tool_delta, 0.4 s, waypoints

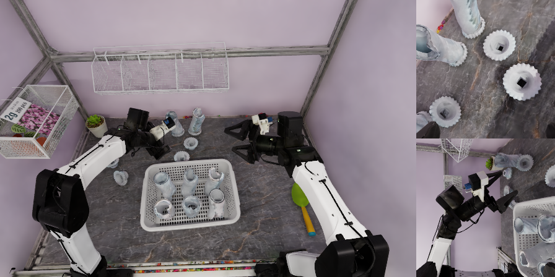R 72 553 451, -87 29 40, 31 95 -3, 88. L -191 704 572, 36 76 55, 59 26 -76, 88. Camera 876, -1 77 64, 100 1 0

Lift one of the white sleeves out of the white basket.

R500500500500500500501 L446602432469489498501
